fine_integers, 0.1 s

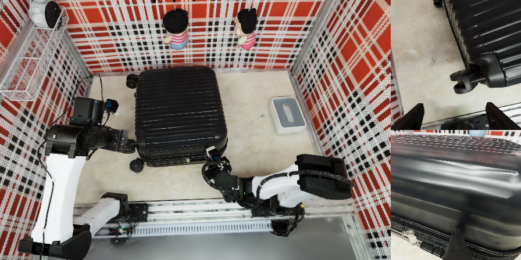R 184 -36 140, 90 39 -19, 40 -92 4, 0. L 194 276 283, 48 -5 -88, -24 -97 -8, 72. Camera -166 17 930, 50 -1 -86, -4 -100 -1
18438,-3636,13955,-22051,-4981,-18328,0,19448,27617,28264,-30041,4009,-7772,7178

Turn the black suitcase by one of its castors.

17687,-3842,13683,-22185,-4642,-18425,1340,19087,27370,28518,-30118,3032,-8174,7192
